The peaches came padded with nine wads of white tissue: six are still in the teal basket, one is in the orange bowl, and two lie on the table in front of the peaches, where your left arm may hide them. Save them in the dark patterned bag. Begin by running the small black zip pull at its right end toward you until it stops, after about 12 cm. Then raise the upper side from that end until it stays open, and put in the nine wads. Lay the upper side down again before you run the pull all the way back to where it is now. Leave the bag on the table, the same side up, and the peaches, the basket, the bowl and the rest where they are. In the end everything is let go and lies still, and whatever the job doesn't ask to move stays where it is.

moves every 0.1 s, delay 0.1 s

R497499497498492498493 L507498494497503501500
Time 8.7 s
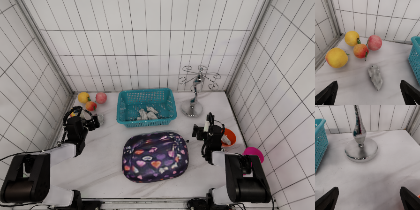C550 R564700379503542591600502496094 L403689386485537592598492519094

R494498493496484496493 L515496489495506501500
R490496489494474493488 L525491480492511502500
R485491487493466491491 L534486474490515504500
R480489488493462490488 L540487470487518504500
R477490487493460490493 L541491469484519505500
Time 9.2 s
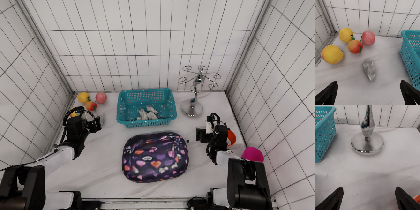C550 R565700375488549586599497516078 L409686380493543590599495510094

R476494484492461491490 L542493467483520505500
R477496481491463492493 L542494464481520506500
R478497481492465493490 L544496458480521506500
R479498480491466494493 L546496455479522506500
R481502479490467494490 L549500448482521506492
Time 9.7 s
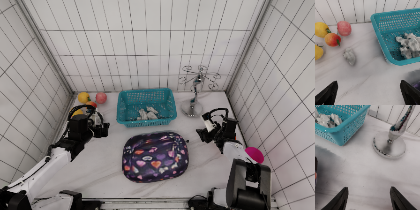C550 R560696373461558572583488554062 L427681369513559580599499485094

R482502478490468495494 L551502443484519505492
R483501477491469495491 L551506438490513504478
R484500476491469496494 L549505439495506502483
R484498475490469496490 L544506443499500500475
R484497475490469496493 L537514447500496500484
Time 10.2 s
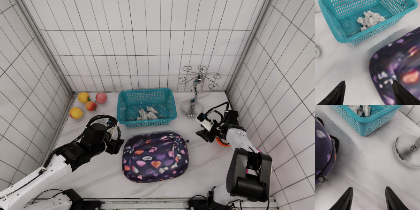C550 R556696369447569549557487581048 L454681345532569565590500456067

R483496473489468496489 L532519450501493501475
R482496470488466496493 L533517452502491500484
R481496468487464494488 L536516453504491499474
R481497465486462493491 L538515454504491498482
R484497466486467494491 L540510456506491496477
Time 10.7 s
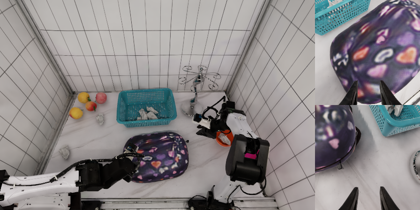C550 R553695366441578522522490597031 L475690319536571561585502448027

R488498468487473495500 L544503458506491494486
R492498472488482497500 L536497469506491493484
R495498477490489499500 L525495480505491493492
R496497482492494501500 L509493495505492495500
R496497485493497501500 L501492503504493497500
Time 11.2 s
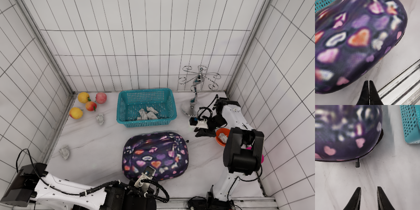C550 R550695361444583501496496600024 L491695302537568563585501448000

R496497487494498502500 L497492506504494498500
R496497488494498502500 L498493505504496499500
R496497490494498502500 L498493504504497500500
R496497492495499501500 L498494504504497500500
R497498495497500501500 L499495503503498501500
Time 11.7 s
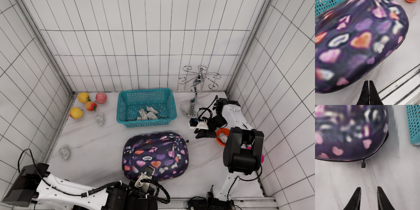C550 R550694359444583497494499600024 L492694302536566566588500452000

R498499496 L498498502
hold
hold
hold
hold
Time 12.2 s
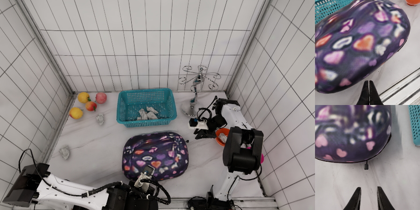C550 R549694358443582495493502600024 L491693303534565568588502453000

hold
R496507499 L500512500
R492514497 L500523501
R487523496 L499541502
R483527498 L497554503
R483520503504501500500 L499551505
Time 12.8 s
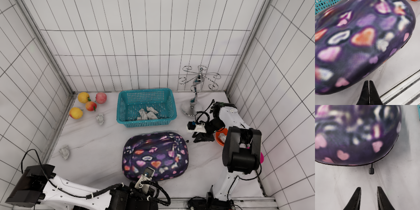C550 R547700355443582491492506600024 L490700303533566568588503453000

R483512507506502500500 L503543507499501496500
R487504510507502500500 L506526507499501494500
R490501509506502501500 L507517507499502495500
R492498507505502501500 L506508503499502496500
R494497505504501501500 L504506502499502498500
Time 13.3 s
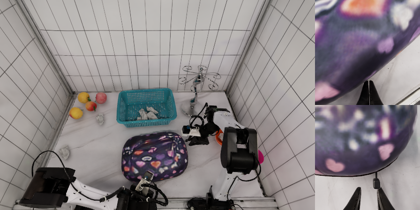C550 R542705354444583492493505600024 L490714305534565569589503454000

R495496504503501501500 L500506501
R496496503503501502500 L497507501
R496496503503501502489 L496508501498502502500
R496496503503500502489 L496508501498502502500
R496496502502500502494 L497507501
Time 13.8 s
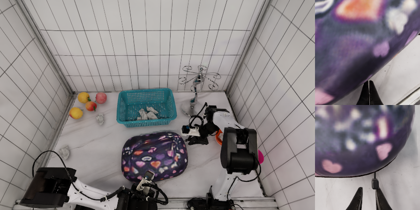C550 R542705355444583494494503600017 L491714305536564568588500453000

R496497501 L498504500
R497498500
R498498500
R499499500500500500486
R499499500500500500486
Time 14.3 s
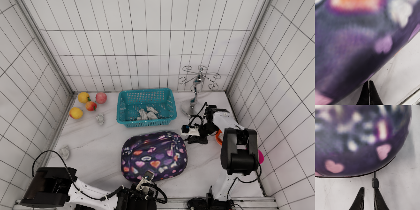C550 R541705356443582495494501600009 L490715305536565567588501452000

hold
hold
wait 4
R500501492
R501501485
R501501470
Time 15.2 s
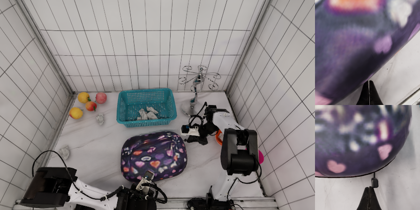C550 R541704355443582495494502600000 L490715305536566567588501452000

R503502463
R504503457
R505503458
R505503459
R506503459
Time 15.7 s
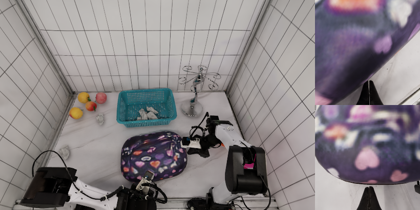C550 R539704337442581494493503600000 L490715305536566567588501452000

R506504464 L500499499
R507504468 L500499497
R506504477 L500499497
R506504483
R506504491
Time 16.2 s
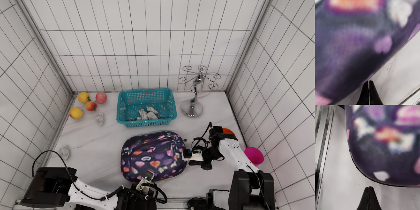C550 R539704324442582496493500600000 L490715305536566567588501452000

R506504495
R506504497
R506504498
R506504498 L501498500
R506504498 L502498500
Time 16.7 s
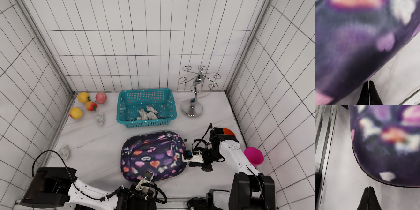C550 R540704323442581496493500600000 L490716305535566567588502453000

R505504498 L502498500
R504504497 L502498500
R503504498 L502498500
R502504498 L502498501
R502502499 L502498500
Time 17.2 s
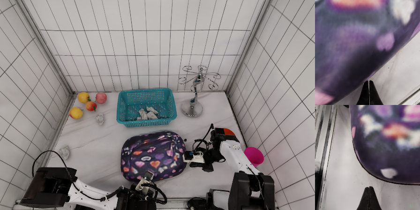C550 R540704322442582496493501600000 L490716305535566567588502453000

L502498500
L502499500
L502499500
L502499500
L502499500
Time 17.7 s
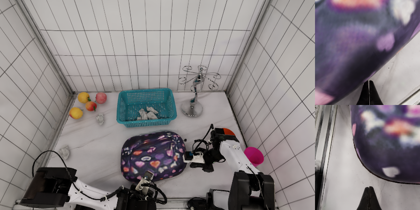C550 R541705322443582495493501600000 L490716305535566567588502453000

R501496512500500500514 L502499500
R503493523500499500507
R505486542501499500508
R507480556503498500500
R508478562504498500511
R508479561503497500507
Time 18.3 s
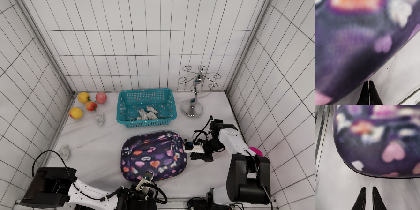C550 R542702335443582493492503600012 L490715305535565567588501453000

R507480555501497500510
R507480552500497500507
R505484538499498500506
R504488526
R502493510
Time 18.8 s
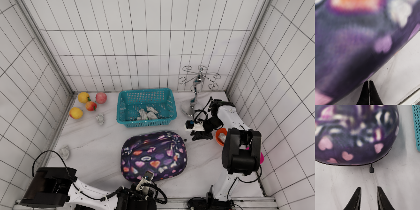C550 R545695358444582494489500599024 L490715305535565567588501453000

R501495503
R501497501
R501497502
R501497503
R501497504
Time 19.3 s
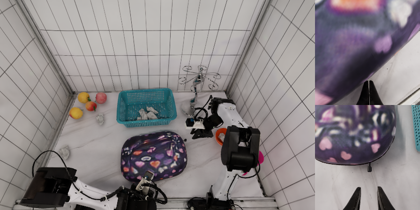C550 R545694358444582491489503599025 L490715305535565567588501453000

R501498504
R500499503
hold
hold
hold
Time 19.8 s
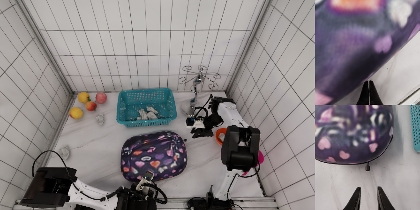C550 R546694359444582492489502599025 L490715305535565567588501453000

hold
R497507499
R494515498
R489526497500500501505
R486534496501500501505
R482529498
R479521502
R482511505503501501500
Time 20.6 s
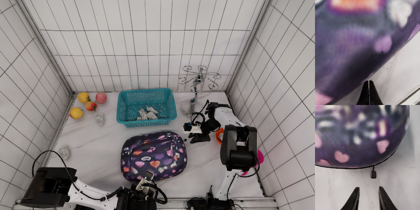C550 R543702356444582490488504599029 L490715305535565567588501453000

R485507504502502501500
R490504502
R492503500
R493502499
R494502499
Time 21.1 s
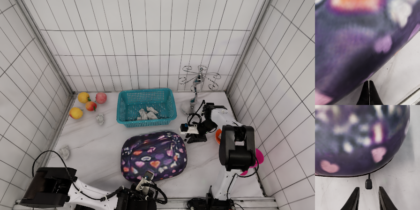C550 R540704358444583492489502599029 L490715305535565567588501453000

R494502498
R494502498
R494501499
R495498500
R497497501
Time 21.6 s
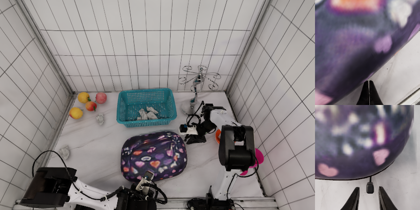C550 R539706357444583491489503599029 L490715305535565567588501453000

R498497501
R499497500
R500497500
R500498500
R500498500
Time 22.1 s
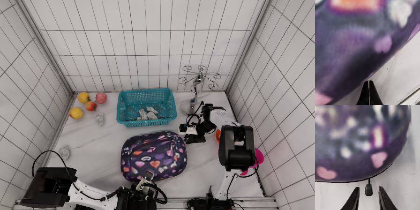C550 R538705358443582492489502599029 L490715305535565567588501453000

hold
hold
hold
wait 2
R499500499500500500496
hold
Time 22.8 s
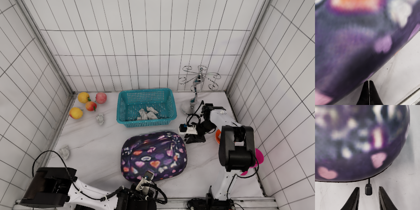C550 R538705358443582492489502599029 L490715305535565567588501453000

R498500499500500500494
R498500500
R498500500500500500488
R499500501500500500490
R499500501501500500495
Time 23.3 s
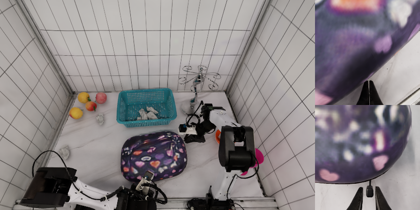C550 R538705357443582492489502599016 L490715305535565567588501453000

hold
hold
hold
R500500500500501500487
R500500500500500500487
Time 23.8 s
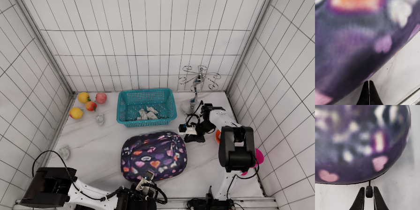C550 R538705357443582493489501599011 L490715305535565567588501453000

R500500500500500500491
R500500500499500500491
R500500500499500500491
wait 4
R501500493
R501501486
R502501470
R503501457
R504501450
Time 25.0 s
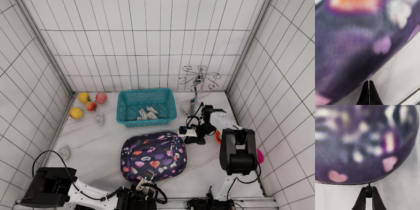C550 R538705353443582493489501599009 L490715305535565567588501453000

R504501449
R504502449
R505502449
R505502455 L500500499
R504501461
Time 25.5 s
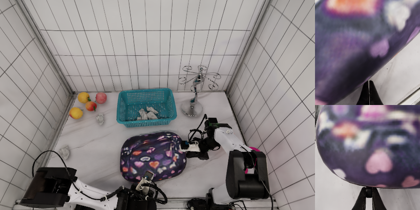C550 R538705334443582494490500599009 L490715305535565567588501453000

R504501471
R504501478
R503501485
R503501490
R502501492
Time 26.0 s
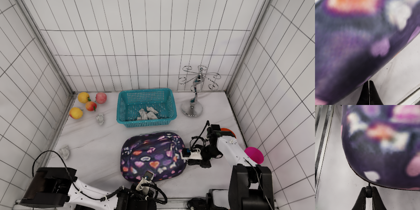C550 R539705326443582494490500599009 L490715305535565567588501452000

R502502493
R502502493
R502502493
R502501493
R501501494
R501501495
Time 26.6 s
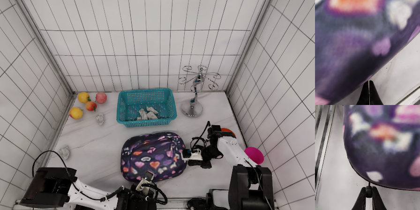C550 R539705325443582494489500599009 L490715305536566567588501452000

R500501495
R500501496
R500501496
R500500496
R500500496
R500500496
R500500496
R500500497
R500500497
R500501497
R500500498
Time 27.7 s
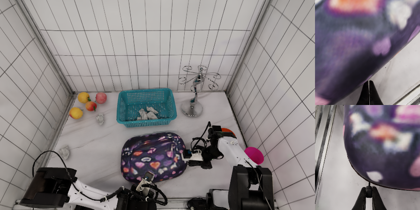C550 R539705325443582493489500599009 L491715304536566566588501452000

R500501498
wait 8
R500500499499501500518
R500500499499501500517
R500500501500501499514
R501500512506501499500
R501500515508501499500
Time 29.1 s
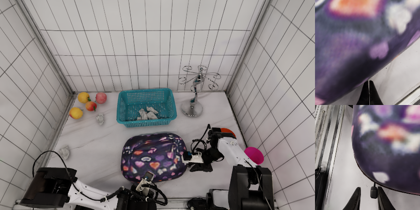C550 R539705320443581487489508599025 L490715305536565567588501452000

R501500515508501499500
R509498516508501499500
R516497515506501499500
R524495520504502500500
R529493525502504501500
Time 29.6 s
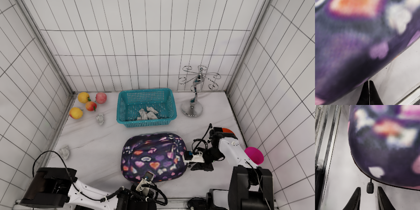C550 R541705323443582491490504599025 L490715305536565567588501452000

R520494545498512504507
R510496561494519507507
R501497576492526510509
R498497587491532512505
R495496591491536513508 L501497492500499500500
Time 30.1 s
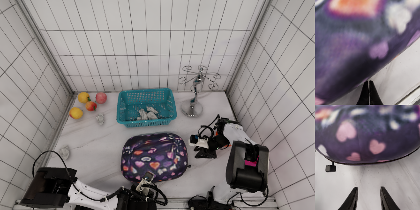C550 R548704341439579496509512599035 L490715305536565567588501452000

R493496593491537514506 L502493486500497500500
R480498582490532514506 L523486489
R469500572489527514500 L543481494
R447503554487518515500 L558480504502497500500
R433506542486512516500 L562482507502499501500
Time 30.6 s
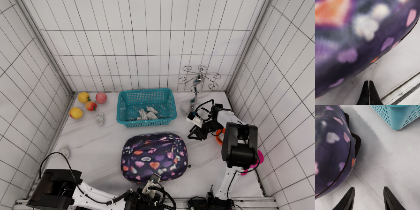C550 R542706369432573508541529586044 L500712301535566566589499453000

R434506530486507515500 L552486515503499503500
R442504523487503514500 L543489518503500504500
R466499517492501510500 L521495518502501505500
R483496511495499508500 L507498516502502505500
R493495507498499506500 L498501509501503505500
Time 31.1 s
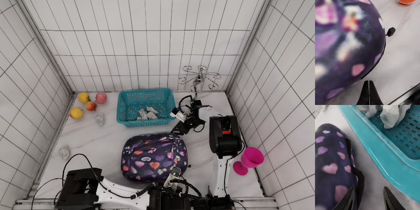C550 R521710375425566497540549578044 L519707307534565568590498457000

R497496506499500505500 L499501503501503503500
R497498506500500505500 L500500499501503502500
R497499507501500504500 L500500500501502502500
R498499508502500504500
R498499508502500504500
